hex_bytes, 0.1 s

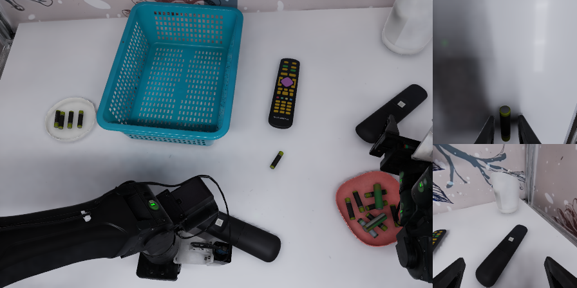R 339 597 344, 26 16 95, 96 10 -28, 87. L -113 710 144, -1 100 -1, -10 -1 -100, 23. Camera 724, -3 88 47, 100 3 0

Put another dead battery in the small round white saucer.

800800800800800800000800800800800800800FFF
